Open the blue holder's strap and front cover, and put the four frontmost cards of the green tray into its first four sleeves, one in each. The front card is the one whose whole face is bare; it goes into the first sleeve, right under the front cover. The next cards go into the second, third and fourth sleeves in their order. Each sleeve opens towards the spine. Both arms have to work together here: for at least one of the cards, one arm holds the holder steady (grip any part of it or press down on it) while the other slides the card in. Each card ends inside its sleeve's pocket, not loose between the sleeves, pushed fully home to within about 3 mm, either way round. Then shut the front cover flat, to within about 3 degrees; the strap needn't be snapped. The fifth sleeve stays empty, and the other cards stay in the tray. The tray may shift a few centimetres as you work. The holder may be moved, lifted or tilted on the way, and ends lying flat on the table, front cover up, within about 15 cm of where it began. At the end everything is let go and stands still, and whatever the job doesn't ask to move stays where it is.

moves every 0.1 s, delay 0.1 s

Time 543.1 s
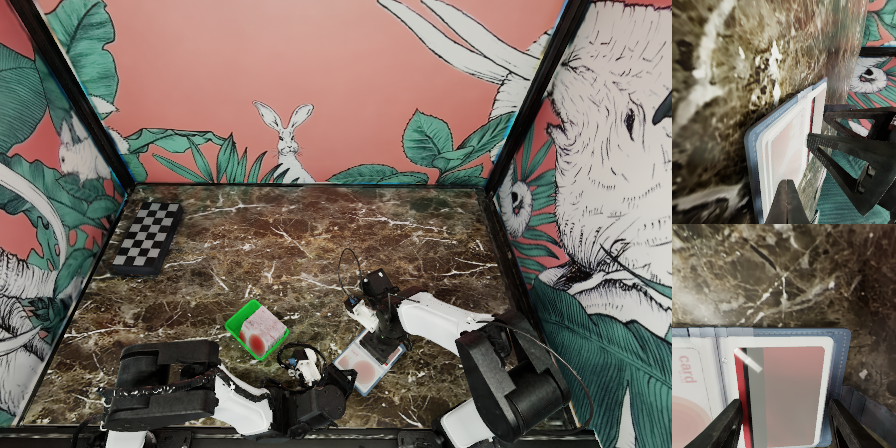C551 R530719337493599512569496572060 L515718319559552562536415537000

R504499502 L497507498
R504499502 L497507497
R504499502 L497507497
R504499502 L498507497
R503499501 L497507498
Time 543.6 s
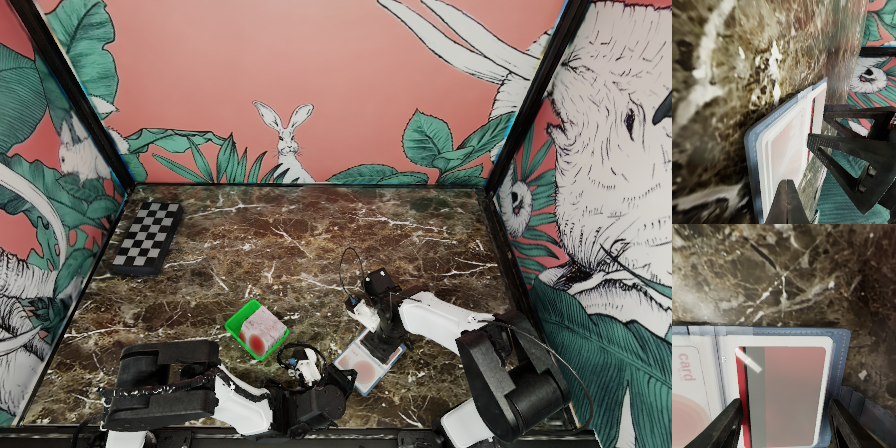C551 R530719337492599512568497573060 L515718319559552562536415537000

R503499501 L497507498
R503499501 L497507498
R503499501 L497507497
R503499501 L498507497
R503499501 L497507497
R503499501 L497507498
R503499501 L497507498
R503499501 L497507498
R503499501 L498507497
R502499501 L498507497
R502499501 L497507497
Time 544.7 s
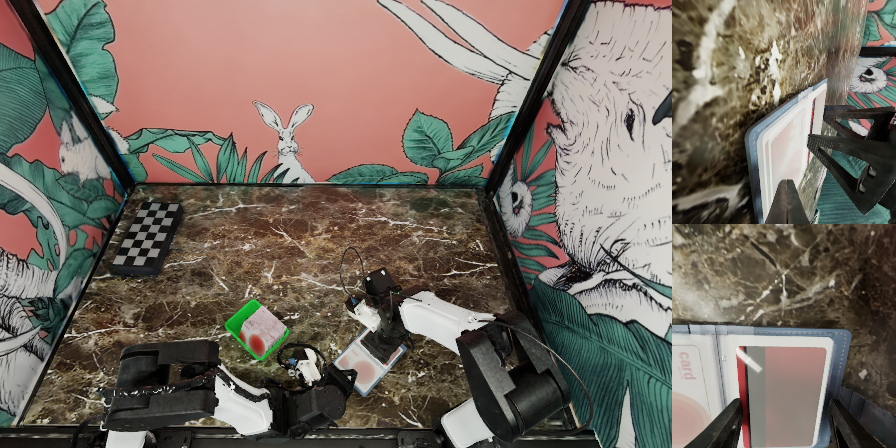C551 R530719337492599511568497573060 L515718319559552562536415537000

R502499501 L497507498
R502499501 L497507498
R502499501 L497507498
R501500502 L498507497
R501499501501501499510 L498507497
R500499501501502499510 L497507497
R498499500500502499506 L497507498
R494498499500503501500 L497507498
